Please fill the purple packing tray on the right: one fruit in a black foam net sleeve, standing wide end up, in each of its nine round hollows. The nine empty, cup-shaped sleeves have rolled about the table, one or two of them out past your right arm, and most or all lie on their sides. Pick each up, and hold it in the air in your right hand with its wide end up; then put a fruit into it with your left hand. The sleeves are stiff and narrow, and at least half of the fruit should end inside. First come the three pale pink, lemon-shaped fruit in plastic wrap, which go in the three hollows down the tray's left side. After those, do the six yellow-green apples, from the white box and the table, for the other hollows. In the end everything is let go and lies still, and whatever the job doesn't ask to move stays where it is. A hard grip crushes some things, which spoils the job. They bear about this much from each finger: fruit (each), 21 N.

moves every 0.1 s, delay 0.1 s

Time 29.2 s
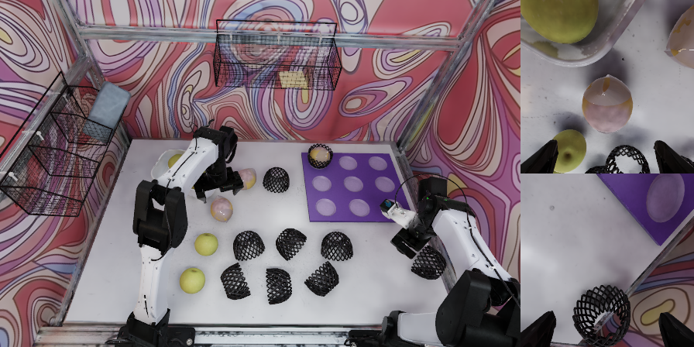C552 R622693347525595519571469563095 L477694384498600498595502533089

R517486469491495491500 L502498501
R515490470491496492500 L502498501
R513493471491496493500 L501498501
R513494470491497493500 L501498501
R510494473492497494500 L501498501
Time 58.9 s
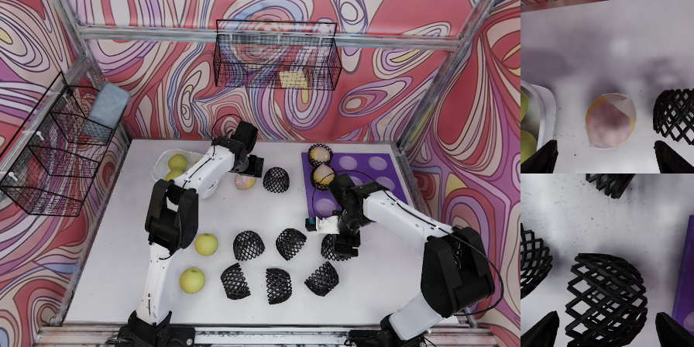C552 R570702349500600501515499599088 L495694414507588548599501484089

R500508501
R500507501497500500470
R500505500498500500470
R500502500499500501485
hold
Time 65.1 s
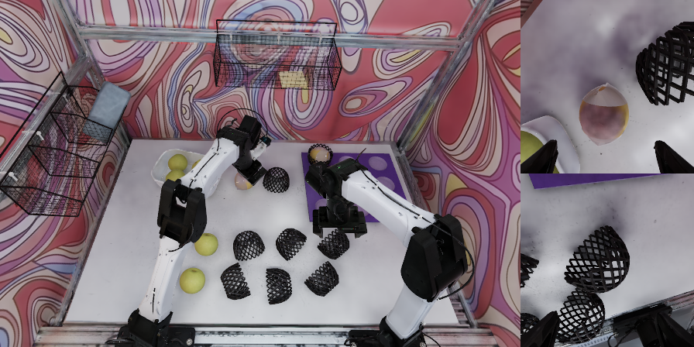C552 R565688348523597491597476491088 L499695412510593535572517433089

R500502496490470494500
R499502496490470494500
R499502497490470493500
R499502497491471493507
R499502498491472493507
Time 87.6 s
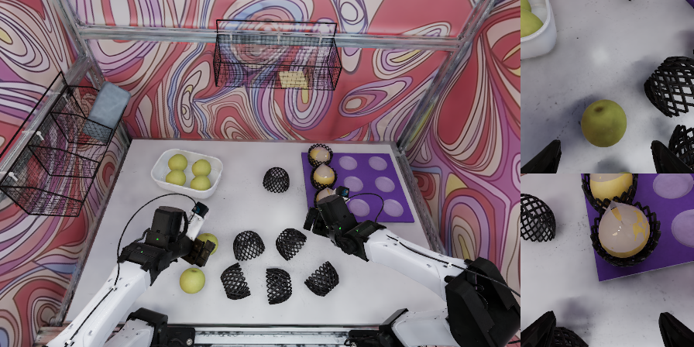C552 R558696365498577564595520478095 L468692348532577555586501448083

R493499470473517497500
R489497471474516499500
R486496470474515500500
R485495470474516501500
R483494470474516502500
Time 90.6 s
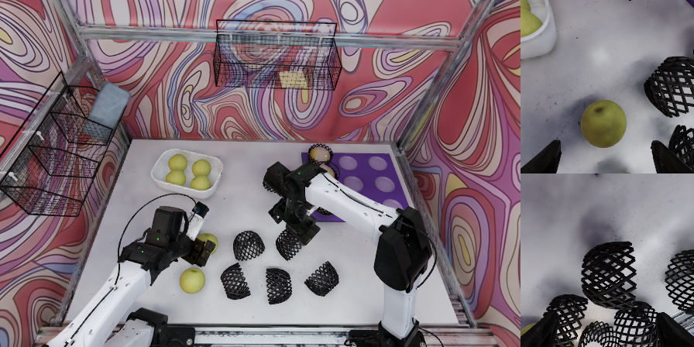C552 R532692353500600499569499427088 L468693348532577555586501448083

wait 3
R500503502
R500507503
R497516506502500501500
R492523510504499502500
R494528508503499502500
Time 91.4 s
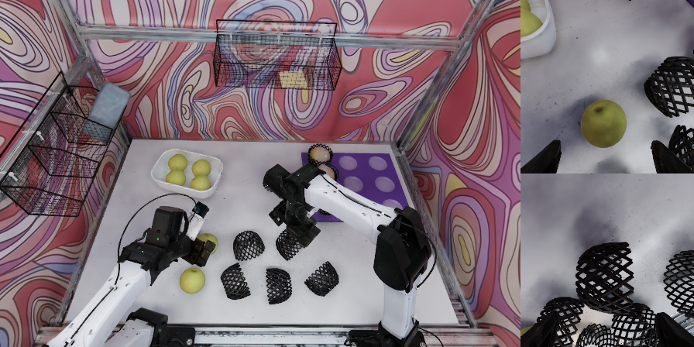C552 R533694352501600497569497427088 L468693348532577555586501448083

R497529506502500501500
R498523505
R496516507503500502500
R495507508504500502500
R495502508503500502500
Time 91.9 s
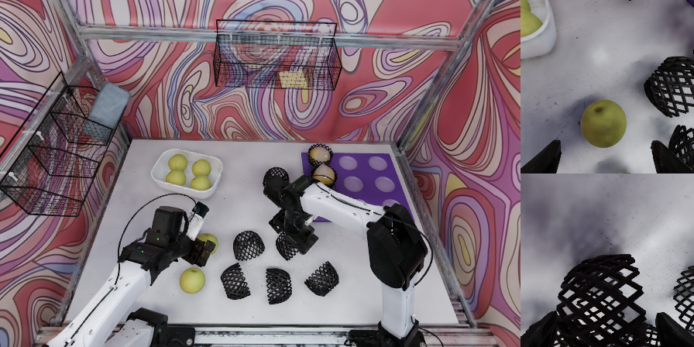C552 R533704351502600496569496427088 L468693348532577555586501448083

R496501507503500502500
R497500506
R497500505
R498500504
R498500504501500500470
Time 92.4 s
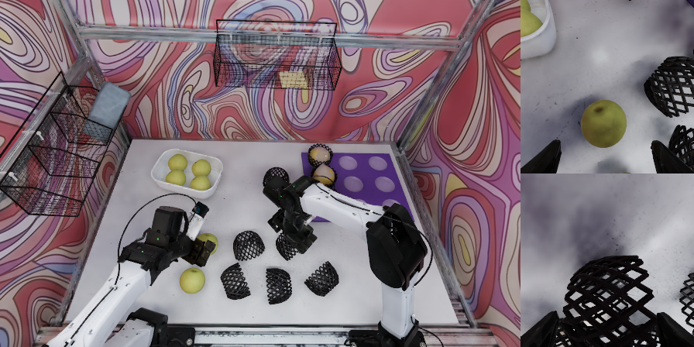C552 R532705352501600498569498427088 L468693348532577555586501448083

R499500503501500500470
R500500502501499500485
R500499502
R499499502
R499499502
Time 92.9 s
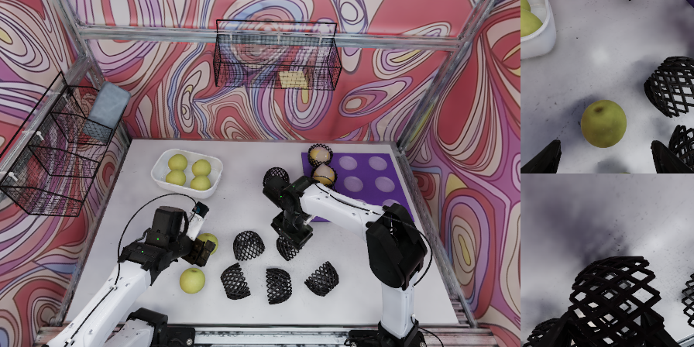C552 R532705352500600498569498427060 L468693348532577555586501448083

R500497501
R500494501
R501492499
R502491498
R502491499501487500500
R502491499501474500500
R502491499501454500500
R502491499501438500500
R501491500501428501500
R501491500501422501500
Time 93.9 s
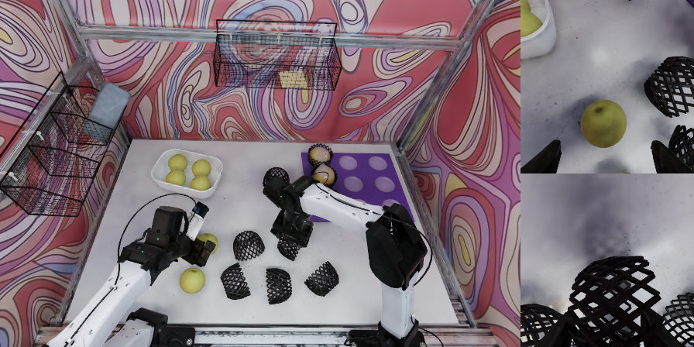C552 R532705352501600498589498454060 L468693348532577555586501448083

R500491500501420501500
R500491501501418501500
R500491501501418501500
R499491501501417502500
R498491502501418502500
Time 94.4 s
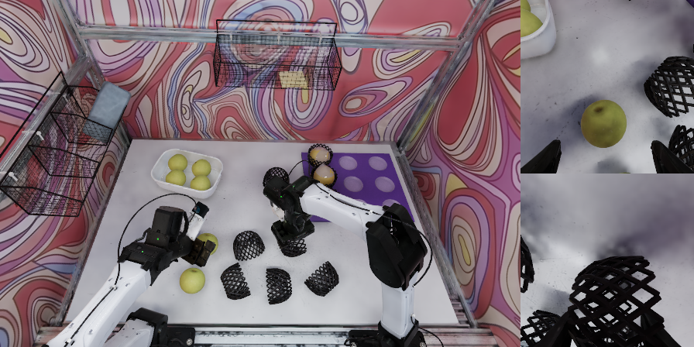C552 R533705351502600497585500553060 L468693348532577555586501448083

R498491502501418502500
R497491502501430503500
R497491501501442503500
R497492501501462503500
R497494500501478503500
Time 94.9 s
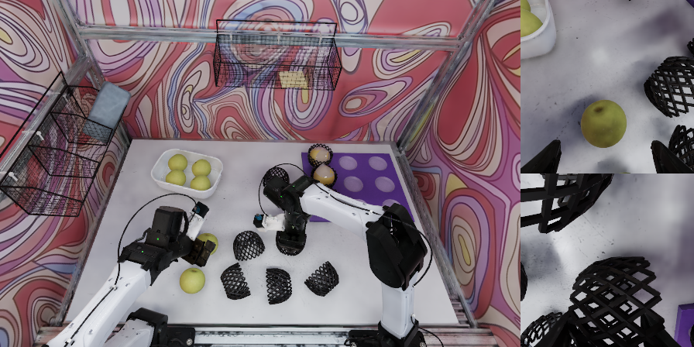C552 R534705350503600497517502598060 L468693348532577555586501448083

R497496500501488503500
R497498499501494503500
R498499499501496502500
R498500499501497502500
R498500499501498502500
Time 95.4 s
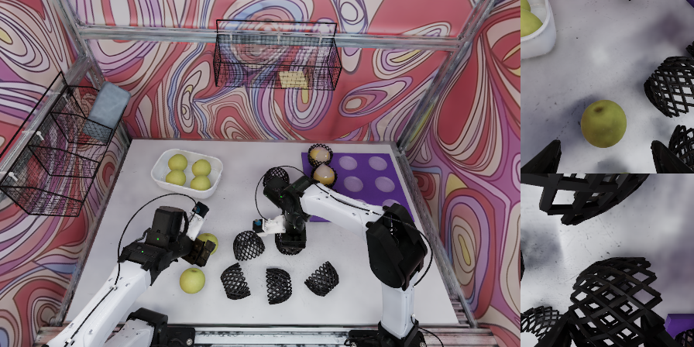C552 R534705351503600498504502600060 L468693348532577555586501448083

R498500498
R498499498
R498499498
R498499498500499502528
R497499498500499502528
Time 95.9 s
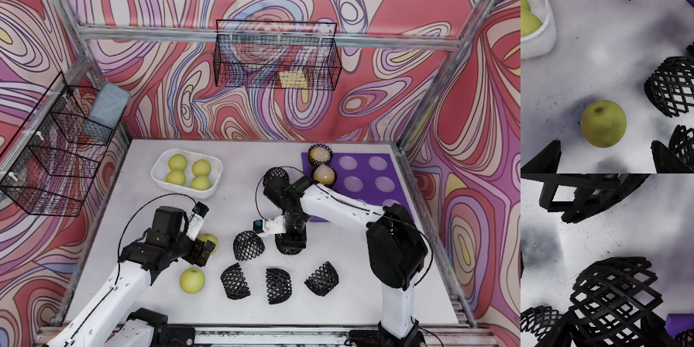C552 R534705351503600498504502600060 L468693348532577555586501448083

R497498498500499502515
R497496499
R498497498
R498496498
R498493498
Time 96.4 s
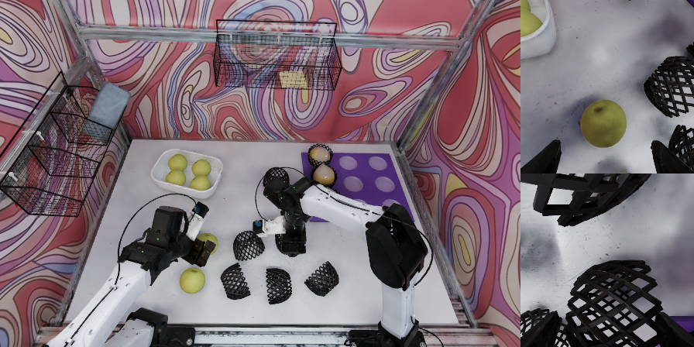C552 R534706351502600499503501600087 L468693348532577555586501448083

R498490499
R502478496498500500500
R507467494497501498500
R504457499498505500500
R503454503499508502500
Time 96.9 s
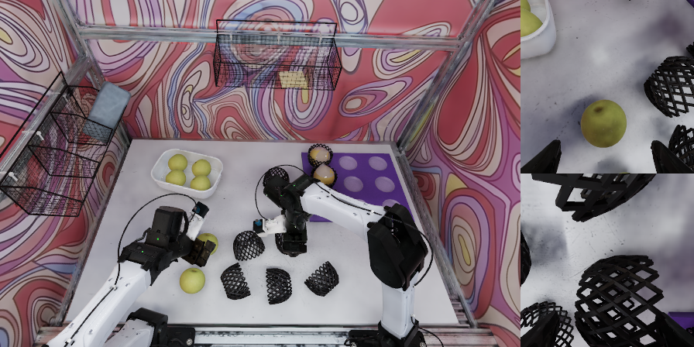C552 R534703350503600496503503600087 L468693348532577555586501448083

R504461505499515503500
R507470504497521503500
R509478503495525503500
R508483502493527503500
R505486501492528503500
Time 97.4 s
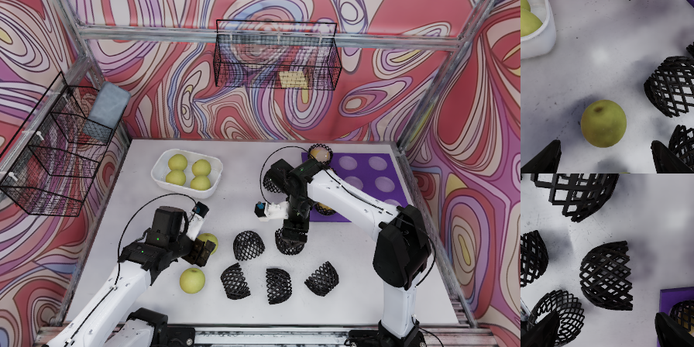C552 R534691352498600495520505598087 L468693348532577555586501448083

R502489499491528503500
R501494498490528503500
R500498497489528503500
R499500497489529503500
R499500498489529503500
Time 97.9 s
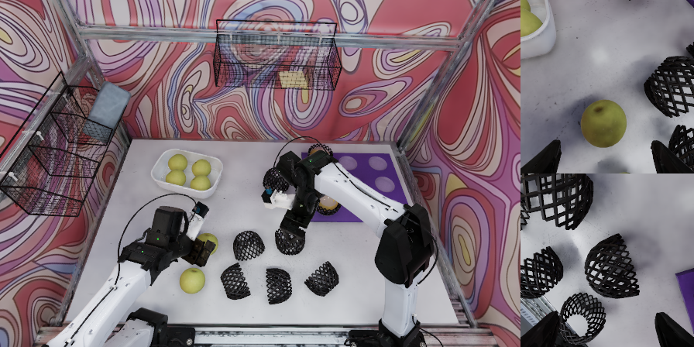C552 R535687352491599488548515586087 L468693348532577555586501448083

R498501498489529503500
R499501498488529503500
R499502497488528503500
R500503496487528503500
R500503497488528502500
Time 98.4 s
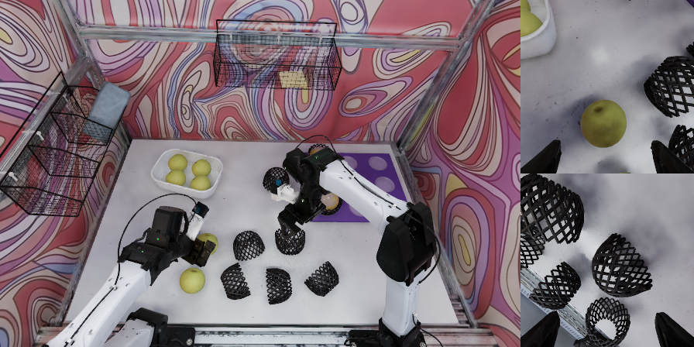C552 R534687352482596481571526565087 L468693348532577555586501448083

R499501499489528503500
R500499500490528502500
R501498500490528501500
R503496501490527499500
R505494501489526498500
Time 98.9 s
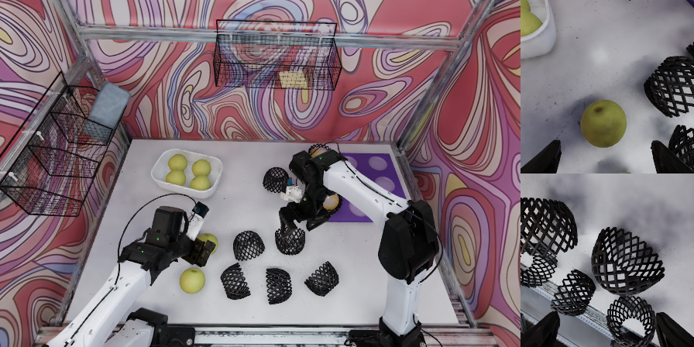C552 R535689351474593475587534536087 L468693348532577555586501448083

R507496500489525497508
R509498499488524495508
R507502498489519496500
R505505498490515496500
R504509498491512497500
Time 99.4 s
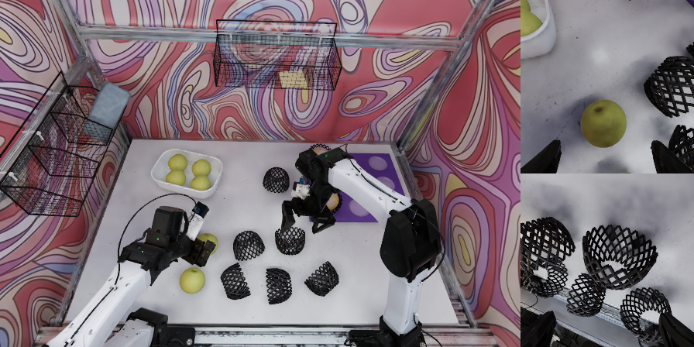C552 R537688352471592472594533510095 L468693348532577555586501448083

R502511497493509497500
R501514497494506497500
R499512499495504498500
R499509501497503498500
R500509502497503499500
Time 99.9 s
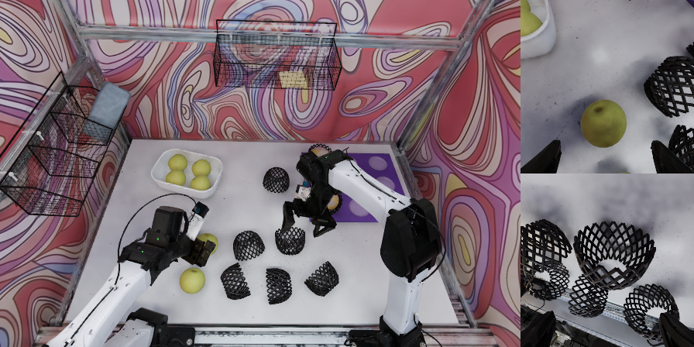C552 R537690351470591470595532502095 L468693348532577555586501448083

R501509502497503498500
R501508501497503498500
R501508501497503498500
R501507501497502499500
R501505501
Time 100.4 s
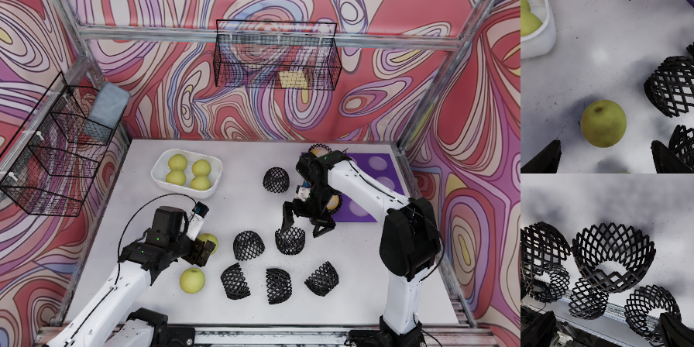C552 R537691351470591470595531500095 L468693348532577555586501448083

R500502500
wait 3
R499504501 L500503502
R499508502501501500500 L499506504501500499500
R494520505502501501500 L500513512504500498500
R490530508503502501500 L503516519507500498500
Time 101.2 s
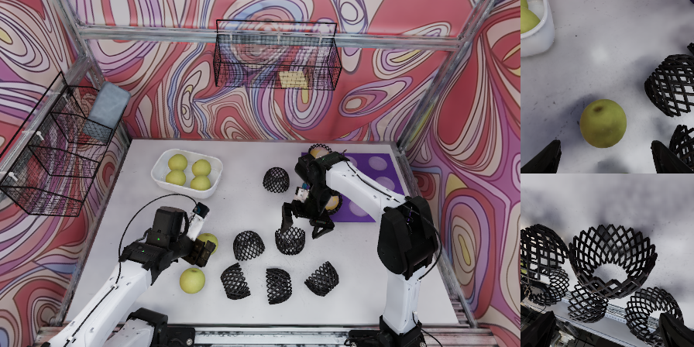C552 R537693351470590469595531499095 L468694348532578554585500448083

R488534508503501501500 L505521521508500498500
R488535506502501501500 L506521522508501498500
R488530503501500500500 L506522516506501499500
R488527501 L505523511503501499500
R492522503 L504516509503500499500
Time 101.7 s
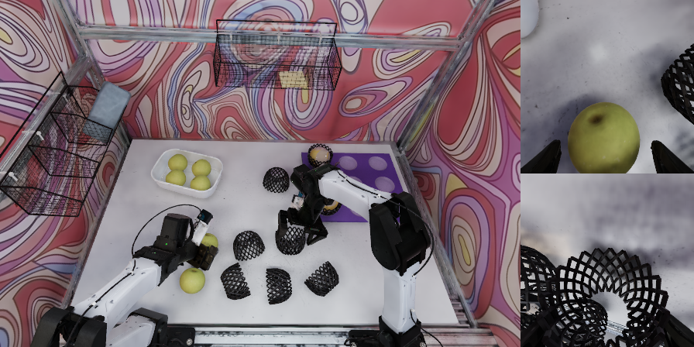C552 R534706352470590469595531496095 L468708350532579553586500448083

R494517503 L503510509503500499500
R495509504 L504500509504500499500
R496504502 L503496509504500499500
R498502500 L502495506504500499500
R498502499 L501497505
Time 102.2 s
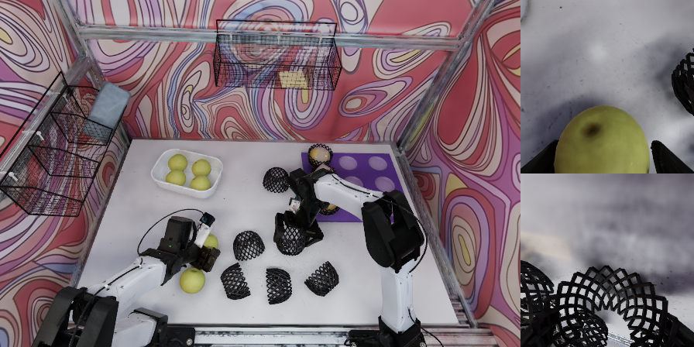C552 R533710353469590470595531496095 L469713351532579552585500448083

R499502499 L500497504
R499502499 L500498503
R499502499500499499486 L500499503501500500495
R500502499500499499486 L500499502501500500495
R501502500500500499492 L500500501500500500494
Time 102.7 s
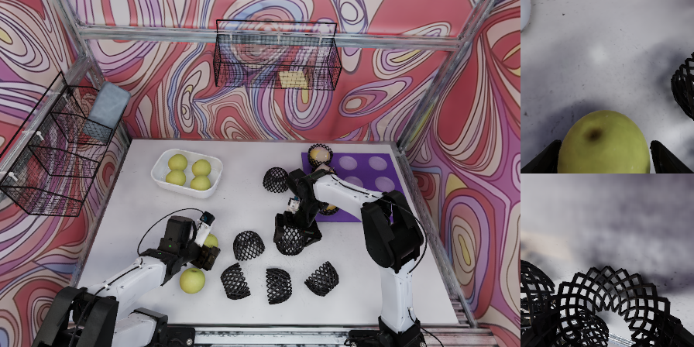C552 R532711352469590470595531496089 L469712352533577554585500448080

R501502500500500499493 L500500500500500500494
R501501500500500499493 L500500500500500500494
L500500500500500500494
hold
hold
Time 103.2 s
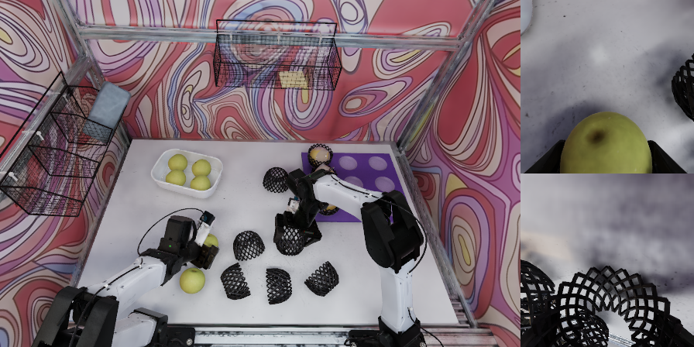C552 R532711352469590470595531497089 L469712352533577555585501448073

hold
R503497501 L500500499500500500507
R506493501 L500500499
R508486502502499501490 L498498497498500500500
R510478503503498502490 L496495494497499500500
R510472507509495505490 L501484494498502499500
R510467510514492507490 L505472496498505498500
R507466516519491511490 L515461505502509494500
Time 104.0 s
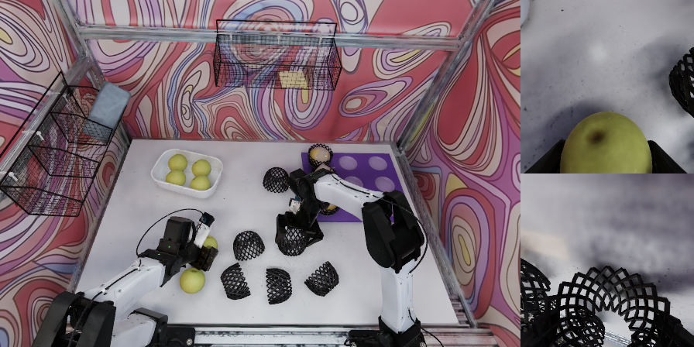C552 R534710352471591470595530499089 L469711350533579552585499447073

R503468519521490512490 L523451516507513491500
R500474521520490512490 L526450519509514490500
R499477521521490512490 L529452519508517490500
R500477519522489513490 L532453519508518490500
R501475518521489513490 L532457517507518490500
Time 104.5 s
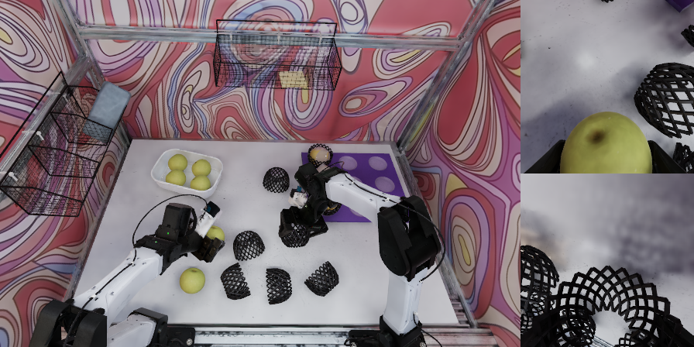C552 R536705356465592482591538515089 L476699353546574548577494436073

R500472520523489514490 L534457517508520489500
R498471522524488515490 L536456518508521488500
R497473518522489514490 L533459517508519489500
R496471519522488515490 L534457517509520488500
R496470519523488515490 L536455516509522488500
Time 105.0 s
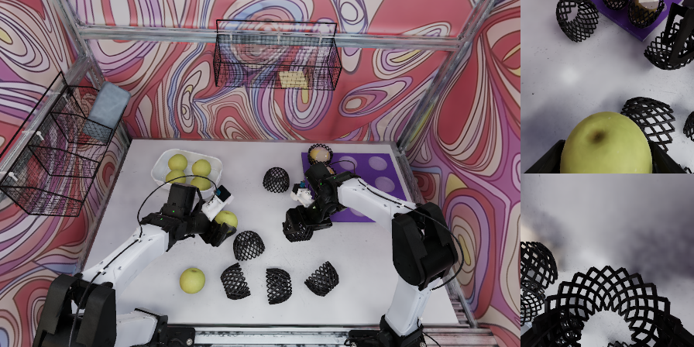C552 R538703360458591495585541532089 L486688360562567540562489422073

R496471517521489514490 L533460514509519489500
R496469517522488515490 L534458515509520488500
R495467518523487516490 L536458514509522487500
R495469516521489515490 L532461513508519488500
R496467517523488515490 L534459513509521488500
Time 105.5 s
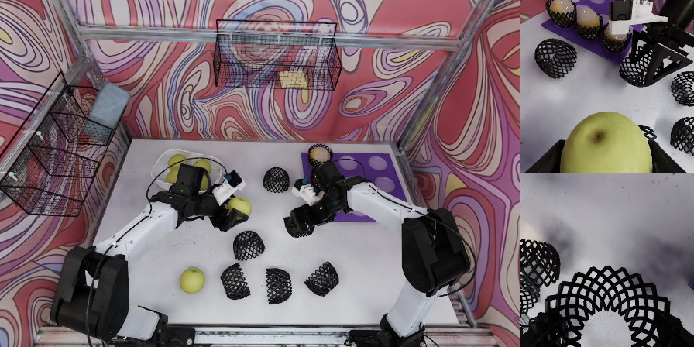C552 R539700363450587504577543547089 L496680366575559530546487412073

R495466517525486516490 L535459510508522487500
R495467515522488515490 L530463509507519488500
R496465517524487516490 L532465510508520488500
R495464517526486516490 L534467510507522488500
R496466514522488514490 L528471509506518489500
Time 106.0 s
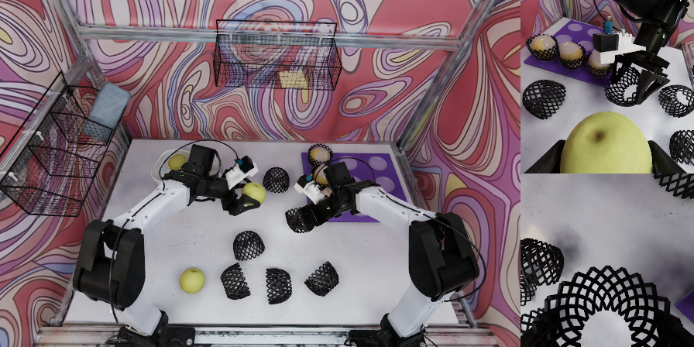C552 R540698366440579511567541562089 L506672372585549517526488404073

R496464515524487515490 L526473507506517489500
R496462516526486516490 L523475503505516490500
R498461516529484518490 L525474506506517489500
R498460516530484518490 L525475507507516489500
R496461512526487515490 L516479500505513491500
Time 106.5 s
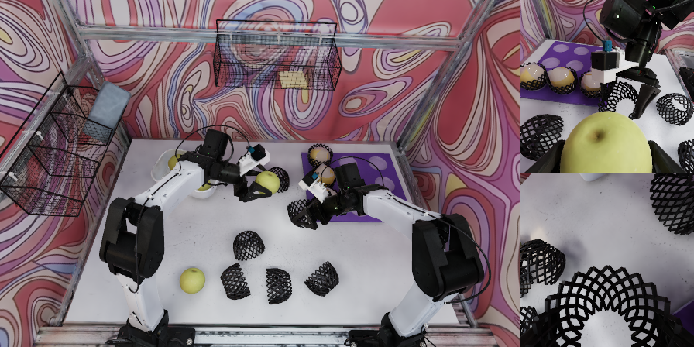C552 R542695371429568518553535577089 L517667379591541503507492401073

R496462511525486514490 L513480498504511492500
R498464511525486514490 L512479497503510492500
R500464512527485515490 L513479499503510492500
R502468512526486515490 L513481499503510492500
R500473509522487513490 L511483498502509493500
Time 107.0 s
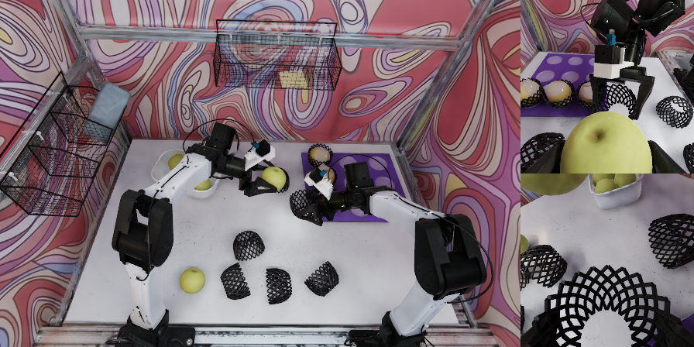C552 R542690374420556521541524588089 L521665381593537497499495400073

R499477507519488512490 L510483497502508493500
R499478507518489511490 L510482497502508493500
R500478506517490510490 L509482497502508493500
R500478505516491509490 L510482498502508493500
R499478505515492509490 L510483497502508493500
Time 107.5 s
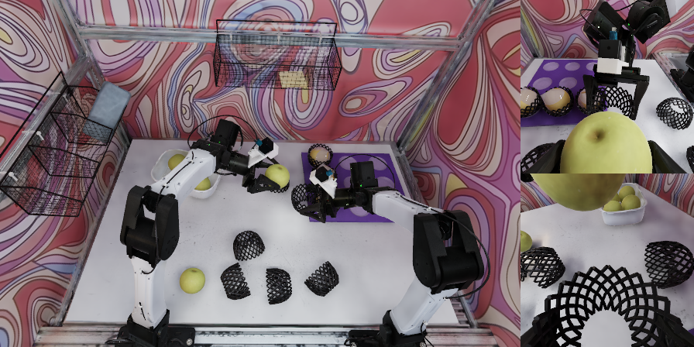C552 R543688377413544521529512595089 L523664383593535492493497400073

R499479504512493507490 L508484496501507494500
R500481503510495506490 L506484495501506494500
R500482502508496505490 L505485494501505494500
R500481503508496505490 L504485494501505494500
R501482503508497505490 L504485495501505495500
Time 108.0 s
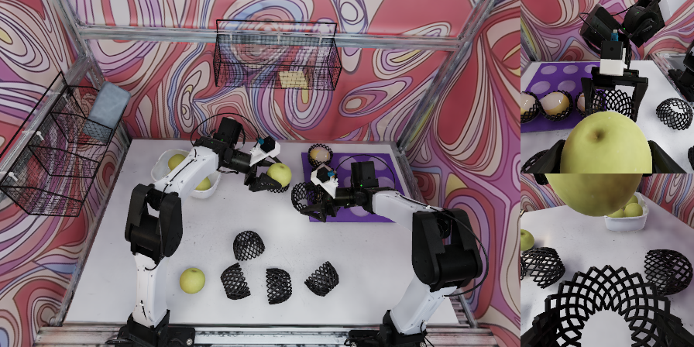C552 R543687378411540520526508596089 L525663383594534490490497401073

R501482503507497505490 L504485495501505495500
R500484503507497504490 L503487496501504495500
R499486502505498503490 L502492496500503497500
R499489501504499502490 L501497497
R500492501
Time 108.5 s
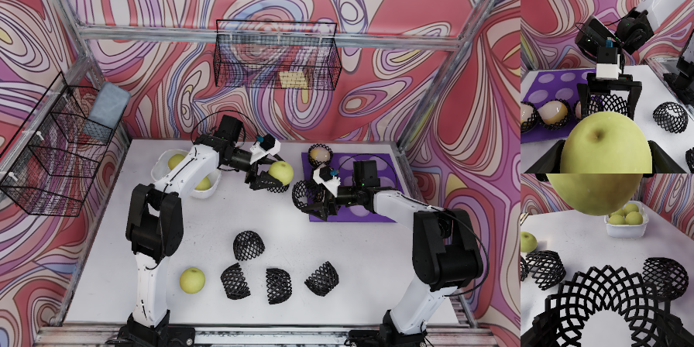C552 R543684378409536519523505597089 L526660382594530486486499401073

R500494501
R501495500
R501496500
R501496500
R500498500
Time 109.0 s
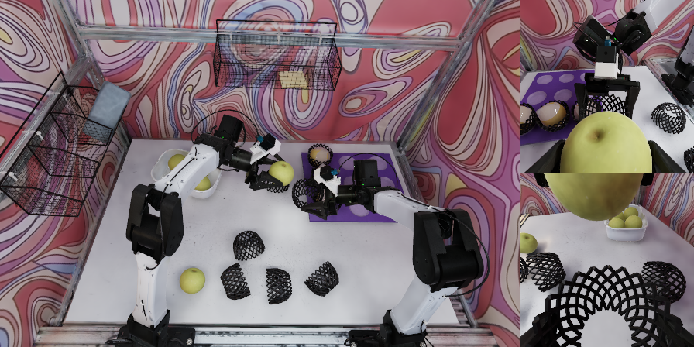C552 R543683378408535520522503597089 L526659382594529486485499401073

hold
hold
hold
L506500502501499500500
L513499503502499499500
L526499502504499498500
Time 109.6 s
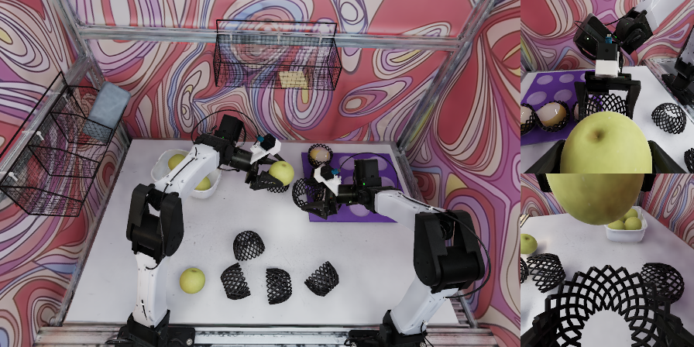C552 R543682378408534520522503597089 L526659382595529486485499401073

L537500502504498498500
L540509500502497499500
L539516500500496500500
L532526503498495502500
L527531506498495502500
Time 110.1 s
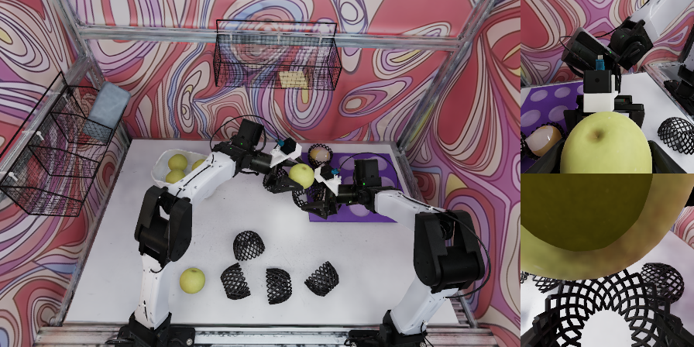C552 R544682379408534521523503597089 L541659378595526483482503402073

R499501499 L522534504497495503500
R498501499 L517535501497496503500
R499501499 L508527504499496503500
L502521507500495502500
L500513508501495501500
